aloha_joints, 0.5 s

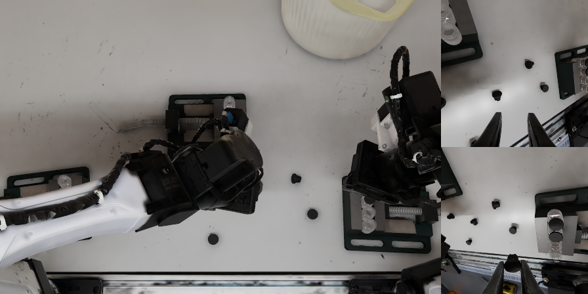R joints 17 64 49 -67 -18 33, 166 -200 126, 4 34 -94, -25 -91 -33, 17. L joints -63 89 54 -23 0 -51, 173 -36 99, 24 -48 -84, -26 -87 42, 27. Camera -34 3 878, 33 1 -94, 0 -100 -1
[-1.094, 1.554, 0.947, -0.394, 0.008, -0.889, 0.29, 0.296, 1.123, 0.851, -1.165, -0.312, 0.568, 0.18]

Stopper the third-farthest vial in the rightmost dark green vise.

[-1.209, 1.834, 1.198, -0.696, -0.184, -1.103, 0.30, 0.417, 1.133, 0.722, -1.173, -0.014, 0.700, 0.00]
